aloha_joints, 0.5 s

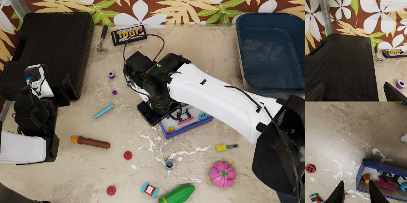R joints 49 127 111 -67 0 9, 302 44 81, 6 9 -99, 64 -77 -3, 39. L joints 8 97 21 68 -2 -3, 405 364 122, 97 16 -16, 17 -98 5, 93. Camera 18 24 703, 47 5 -88, 3 -100 -4
[0.136, 1.701, 0.365, 1.193, -0.034, -0.057, 1.00, 0.850, 2.216, 1.942, -1.172, -0.005, 0.160, 0.42]

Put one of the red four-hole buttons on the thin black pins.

[0.136, 1.701, 0.365, 1.193, -0.034, -0.057, 1.00, 0.988, 2.426, 2.299, -1.355, 0.007, 0.268, 0.43]
